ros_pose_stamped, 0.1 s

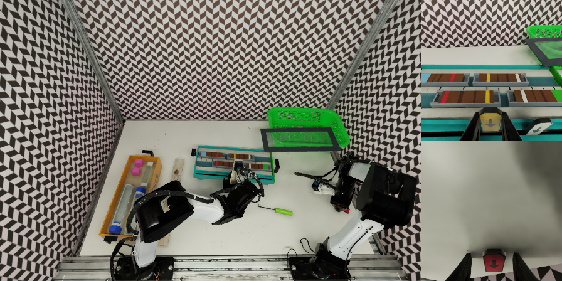R 230 -472 14, -16 -23 -96, 82 -58 0, 40. L 322 -31 137, 96 -10 -26, -10 -99 2, 21. Camera -129 80 883, 63 -1 -77, -1 -100 1
right_pose: {position: {x: 0.2305, y: -0.4722, z: 0.0141}, orientation: {x: 0.880, y: 0.454, z: -0.124, w: 0.064}}
right_gripper: {position: 0.0403}
left_pose: {position: {x: 0.3225, y: -0.0308, z: 0.1365}, orientation: {x: 0.793, y: -0.033, z: 0.607, w: 0.041}}
left_gripper: {position: 0.0210}

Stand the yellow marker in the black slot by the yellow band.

right_pose: {position: {x: 0.2336, y: -0.4734, z: 0.0140}, orientation: {x: 0.880, y: 0.454, z: -0.121, w: 0.069}}
right_gripper: {position: 0.0406}
left_pose: {position: {x: 0.3208, y: -0.0282, z: 0.1176}, orientation: {x: 0.796, y: -0.041, z: 0.603, w: 0.030}}
left_gripper: {position: 0.0097}
